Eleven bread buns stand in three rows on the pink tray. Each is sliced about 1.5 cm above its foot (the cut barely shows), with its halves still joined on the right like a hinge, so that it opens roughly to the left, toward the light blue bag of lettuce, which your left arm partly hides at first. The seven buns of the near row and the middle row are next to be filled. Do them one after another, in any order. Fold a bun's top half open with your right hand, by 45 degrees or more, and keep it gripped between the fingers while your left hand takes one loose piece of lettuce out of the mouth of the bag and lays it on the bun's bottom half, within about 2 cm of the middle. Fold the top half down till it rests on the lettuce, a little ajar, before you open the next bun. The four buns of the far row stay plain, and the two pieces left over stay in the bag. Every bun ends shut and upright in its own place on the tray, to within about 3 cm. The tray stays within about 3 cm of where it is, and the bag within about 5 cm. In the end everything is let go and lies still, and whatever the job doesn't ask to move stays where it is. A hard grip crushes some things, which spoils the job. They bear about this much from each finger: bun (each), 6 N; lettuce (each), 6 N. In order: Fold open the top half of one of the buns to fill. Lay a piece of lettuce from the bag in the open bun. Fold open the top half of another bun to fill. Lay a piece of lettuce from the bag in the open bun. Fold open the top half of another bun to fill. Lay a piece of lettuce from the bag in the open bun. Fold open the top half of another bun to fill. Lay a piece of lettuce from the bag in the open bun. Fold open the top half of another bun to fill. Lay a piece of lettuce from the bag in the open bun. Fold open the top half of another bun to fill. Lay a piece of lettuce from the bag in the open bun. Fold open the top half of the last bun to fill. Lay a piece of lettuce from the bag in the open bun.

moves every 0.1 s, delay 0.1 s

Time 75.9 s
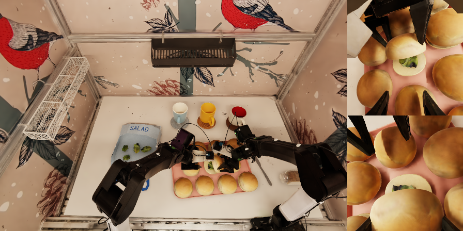C553 R549714340435576494515520597070 L529705342558580515493523403047

R504500500502503473500 L453484506498503507500
R505500501502503472500 L454484504498505507500
R506502501502504472500 L455484503498505507500
R507503502502504472500 L454486501498506508500
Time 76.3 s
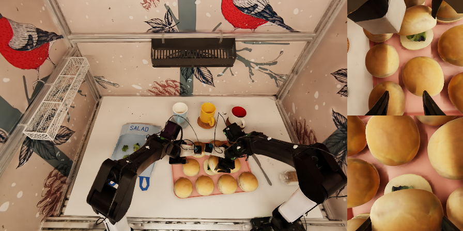C553 R547714339456590494518515597070 L514703347550585514493520402047

R507504503502504471500 L454488501498506508500
R506504504502503472500 L453490501498505509500
R505504504503503473500 L452492502497505509500
R504505504503502477500 L451495501496505510500
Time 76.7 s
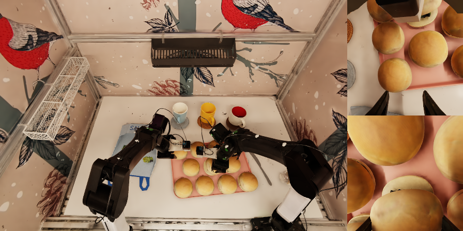C553 R546716339480598495520509597070 L501700352544589514490520403047

R501505505504502480500 L451498501495505510500
R501505505503501485500 L451502500494505511500
R501505505503501489500 L452502499494505511500
R502502505503501493500 L452501499494505511500
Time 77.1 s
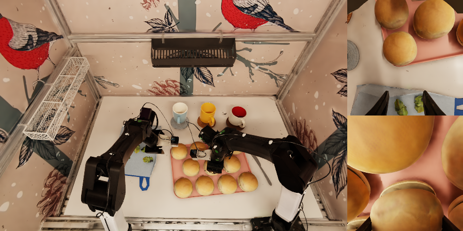C553 R545718339497600495521505598070 L487699357536592513488519403047

R501501506503501495500 L452500498494504510500
R501500506503501496500 L451501498493504510500
R501500505503501496500 L451501498493504510500
R501500505503501496500 L452502498493504510500
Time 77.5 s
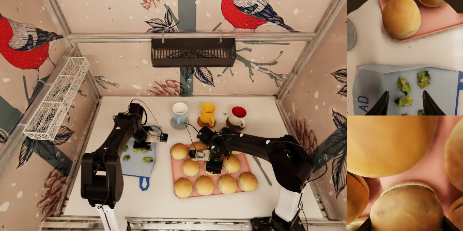C553 R545719339500600496521504598070 L472699361526596512486516402047

R501500505503501496500 L453502497493504510500
R501500505502501497524 L453502497492504510500
R501500505502501498524 L453502497492504509500
R501499504501500499514 L453503497492504509500
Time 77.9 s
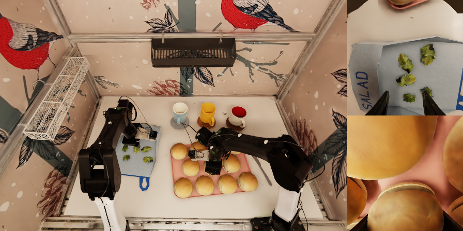C553 R545719340504600497522502598086 L458700366517598511484513402047

R499497502 L453504496492504509500
R500496499499500500500 L454506496492504509500
R503496495498500499500 L454509496492504509500
R506484492497500498500 L466519492491504509500
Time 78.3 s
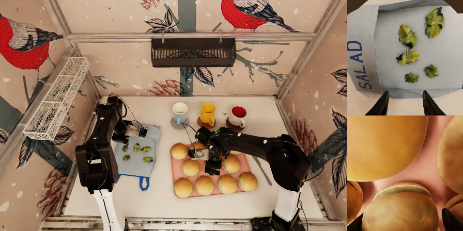C553 R545719341504600498522501598093 L443701371507599509482510402047

R508472491496500497500 L478529489491504509500
R502459495499500499500 L490531487493503506500
R496452498502501501500 L495532488494503503500
R490460484502499501500 L497526490495502501500
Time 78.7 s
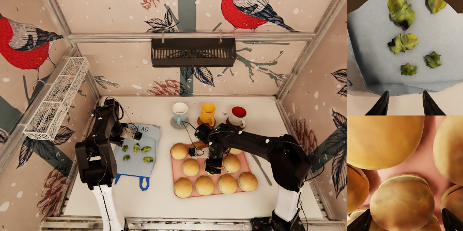C553 R546713341507600496522502597093 L436709371499600505481505402047

R486471469501498500500 L499520492496502501500
R487486459499497498500 L500513491496502500500
R488493459 L500508489496502500500
R492497464499501498500 L501506489496502499500
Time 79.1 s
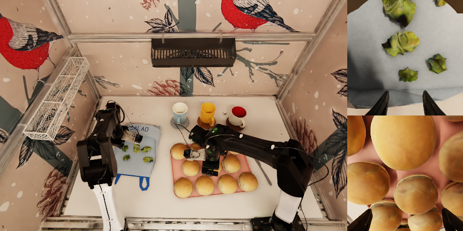C553 R539706334507600499518500598093 L435714371497600505481505402047

R496498469499501498500 L501506487495502499500
R499497478 L502504487495502499500
R500497482 L502504487494502499500
R501497483500501499500 L501503488495502499500
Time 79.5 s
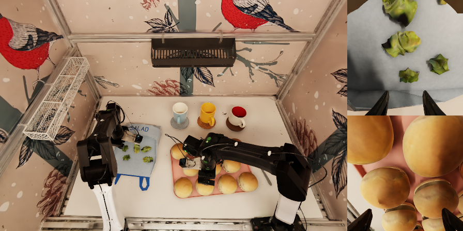C553 R536707326509600498518500598093 L435715371497600505480505402047

R501497484 L501502490496501499500
R501496485 L501502492497501499500
R502497487500500499500 L501500495
R502497487 L500499498
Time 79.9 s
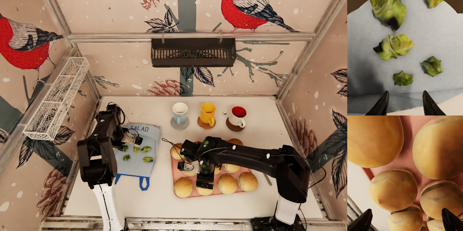C553 R534707322510599499518499598093 L436716369498600502479501402047

R503497488
R504497488500499498500
R504498488
R504498488499499497500 L501499501
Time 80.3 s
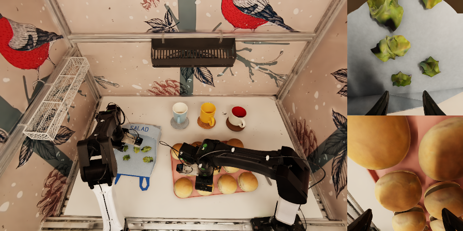C553 R533707320511599500518499598093 L436716368498600501478501402047

R504498491
R505498494
R505498496
R504498496
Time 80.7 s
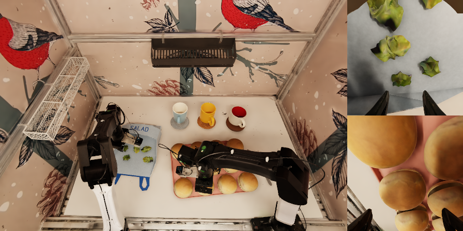C553 R533707318512599499517499599093 L436716368498600501478501402047

R503499496
R503499497
R502499497
R502499498
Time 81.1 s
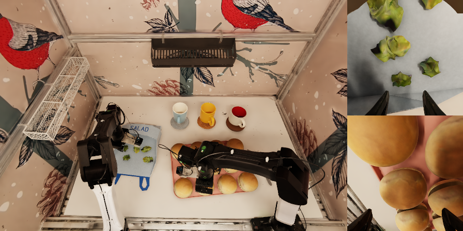C553 R533707318513599499517499599093 L436716368498600501478501402047

R501499498
R501499499
hold
hold
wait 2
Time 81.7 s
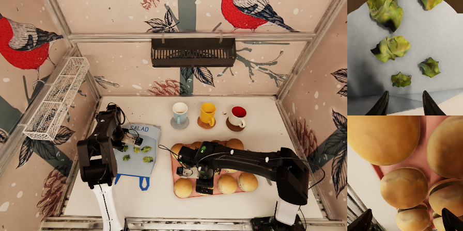C553 R534707318514599499517499599093 L436716368498600501478501402047

hold
hold
hold
hold
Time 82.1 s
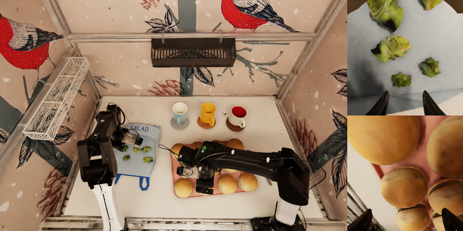C553 R534706318513599499517499599093 L436716368498600501478501402047

hold
R499510499500501500500 L499500502
R499521499500502500500 L499501502
R498528499501504501500 L499503503500501500500
R494532501501504502500 L499505504500502500500
R491529503501504502500 L499507504
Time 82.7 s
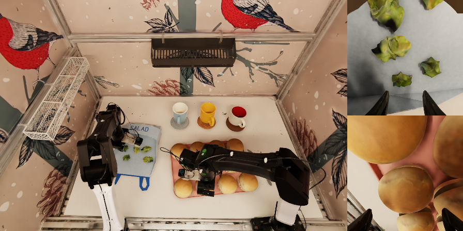C553 R536711316515599498518499598093 L436716368498600501478501402047

R490527504501503502500 L499509504499503500500
R491521504501503501500 L499511503499503500500
R494516502 L499513502499503500500
R495511502 L499514502499503500500
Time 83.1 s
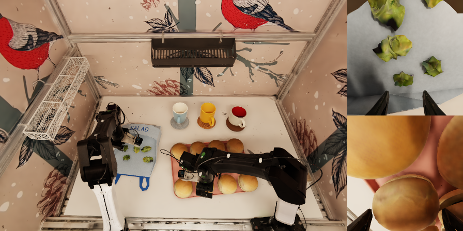C553 R535716317513599499521498598093 L436716369498600503477502403047

R496510501 L500516500498503500500
R497510501 L500517499497503500500
R497510501 L500518498497503500500
R498509500 L500518498497503500500
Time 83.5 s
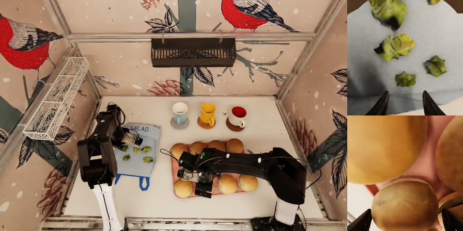C553 R534717317513599499522498598093 L436716370498600504475504403047

R498505500 L500518497497503500500
R499501500500500500476 L500517498497502500500
R500500500500500500476 L500517498497502500500
R500500500500500500486 L500516498496501500500
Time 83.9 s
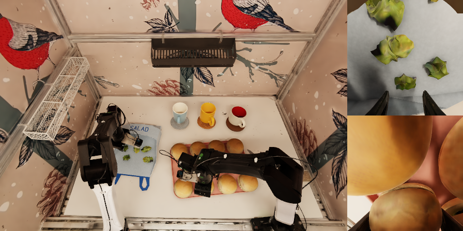C553 R534719317513599499522498597077 L436718370498600504473504404047

L500516497496501500500
R500498500 L499516497496501500500
R500496500 L499514498497501500500
R496492501499499504500 L499514498497501500500
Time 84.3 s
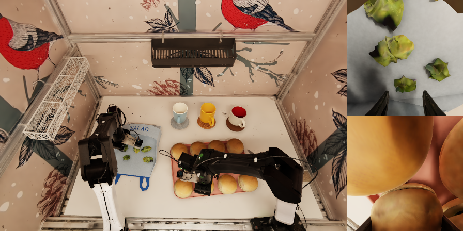C553 R534719317513599499522498597070 L436719370498600504473503404047

R492487501499498508500 L500514497497501500500
R491483502499498514500 L500515497496501500500
R489479502499498520500 L500516496496501500500
R491478502499498526500 L500515497497501500500
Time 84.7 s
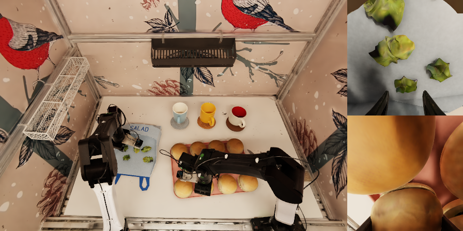C553 R533718316509600498522500598070 L436720370498600504473503404047

R492478503500498528500 L499515497497501500500
R492480503500497529500 L499514497497501500500
R490480504501496530500 L499513498497501500500
R488480505501496531500 L500513497497501500500
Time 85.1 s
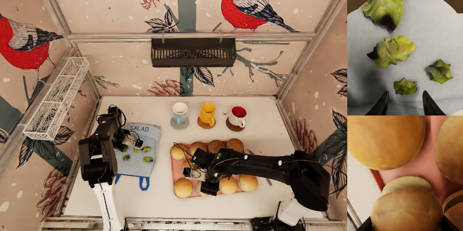C553 R535715316488599496522507597070 L436720370498600504473504404047

R488479505501496532500 L500513497496501500500
R488478505502496533500 L500513497496500500481
R487477505503496533500 L500513497496500500481
R486476506503495534500 L500510497497500500490
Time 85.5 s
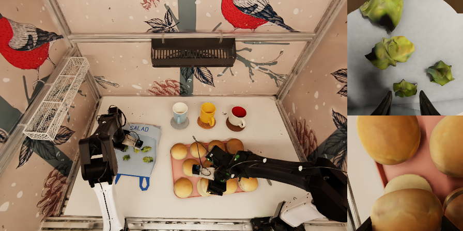C553 R537713315465593494521514597070 L436722370498600503472502404034

R486475507504495535500 L499504499
R488477507504495534500
R489479507505495534500
R491482506506496530500 L500497499
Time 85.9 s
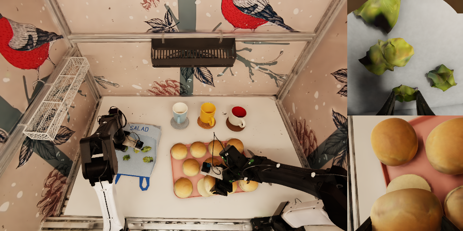C553 R539713316443582493519521596070 L436723369498600502472501404029

R494485506506497527500 L500494499
R494488505506497521500 L500482499
R495490504505497516500 L499471499500500499500
R494490504505497511500 L501460499501500497500
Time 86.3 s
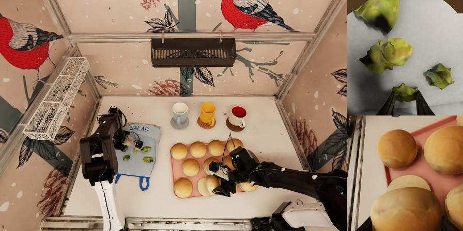C553 R540713316428570494516524596070 L436722369498600501472500404029

R494490504505497508500 L503452497502500495500
R495490504504497506500 L514452490503499492500
R495491504504498506500 L523452483504498491500
R495491504504498505500 L531458477504498491500
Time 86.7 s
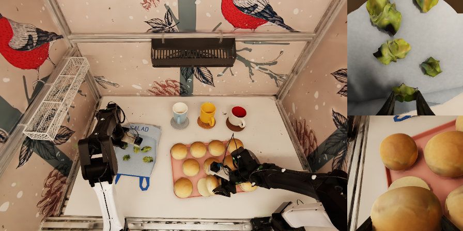C553 R540713316426567494514524596070 L437714369502600500472500404029

R495492504504498505500 L537467473503497490500
R496492504503498505500 L542477472503497490500
R497493503503499504500 L543481474503497490500
R498495502502499503500 L542482476505496490500
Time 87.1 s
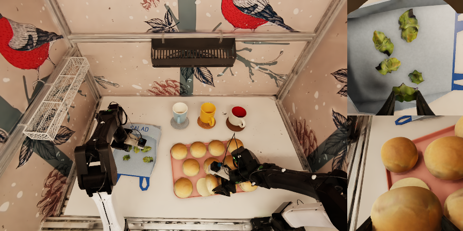C553 R540712316424565494512523597070 L447707359510600499472502404029

R498497501 L540482481507495490500
R499498500 L540483481507495490500
L541484483507495489500
L541486483507495489500
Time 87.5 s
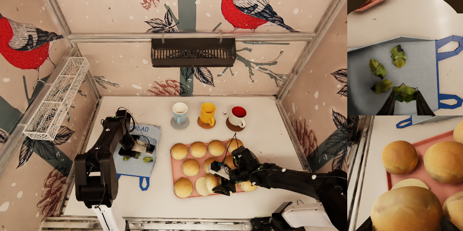C553 R539711317423564495511522597070 L459705350518598500473504404029

L541487482507495489500
L541487482507495489500
L542487483507494489500
L542488483507494488500
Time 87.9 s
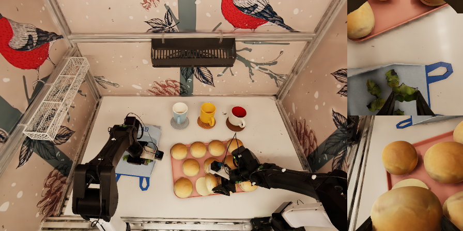C553 R539711317423563495511522597070 L471704342525597501475508403029

L542489483507494488500
L542489484506494488500
L542489485506494488500
L542489485506494487500
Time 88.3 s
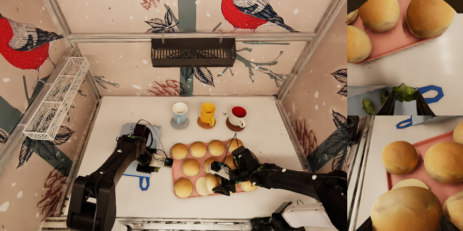C553 R539711317423563495511521597070 L482704333532595503477511403029

L542489484506494487500
L543489485506494487500
L544489486506494487500
L544489487506494486500
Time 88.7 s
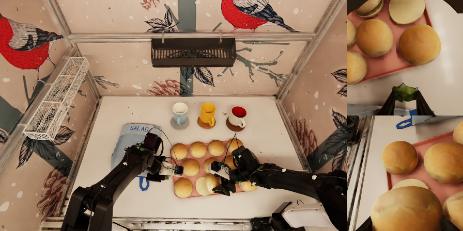C553 R539711317423563495511521597070 L494704325539592505479514403029

L544489487506493486500
L542488490506493485500
L540488493506493485500
L536488498506493485500
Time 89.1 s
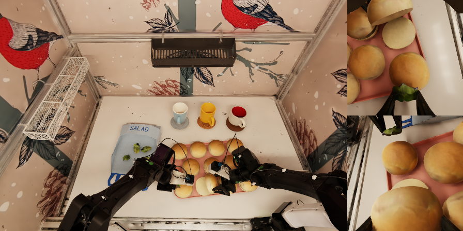C553 R539711317423563495511521597070 L506705317546589506481516403029

L533488501506494485500
L525487505506494487500
L523487508506495487500
L522487509506495487500
